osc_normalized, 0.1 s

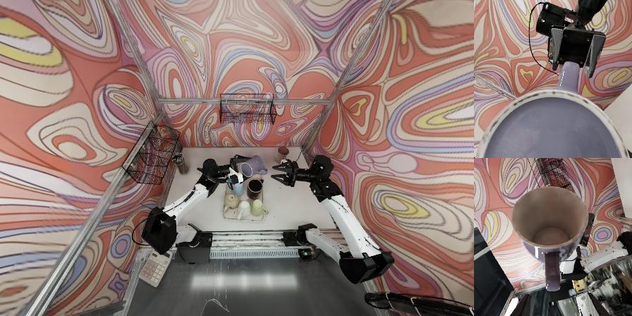R 211 -107 398, 17 98 -5, -38 1 -93, 46. L 247 1 389, 7 -98 16, -52 -18 -84, 84. Camera -121 71 903, 63 -1 -77, -1 -100 1

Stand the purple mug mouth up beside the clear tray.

[0.001, 0.016, 0.012, 0.000, -0.026, -0.019, 0.00, -0.003, -0.004, 0.000, 0.000, 0.000, 0.000, 0.09]
